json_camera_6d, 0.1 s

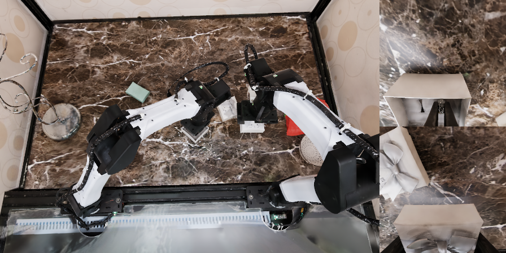R 207 -22 757, 2 31 95, 100 -1 -1, 76. L 27 0 819, 1 32 95, 69 -69 23, 8. Camera 811, -1 -30 -95
{"right": {"position": [0.207, -0.022, 0.757], "rotation": [-0.003, -0.951, 0.310, 1.000, -0.008, -0.015], "gripper": 0.076}, "left": {"position": [0.027, 0.000, 0.819], "rotation": [-0.723, -0.653, 0.225, 0.691, -0.687, 0.225], "gripper": 0.008}}

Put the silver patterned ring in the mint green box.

{"right": {"position": [0.207, -0.022, 0.757], "rotation": [-0.002, -0.951, 0.310, 1.000, -0.007, -0.015], "gripper": 0.073}, "left": {"position": [0.026, -0.007, 0.799], "rotation": [-0.723, -0.655, 0.221, 0.691, -0.689, 0.218], "gripper": 0.003}}
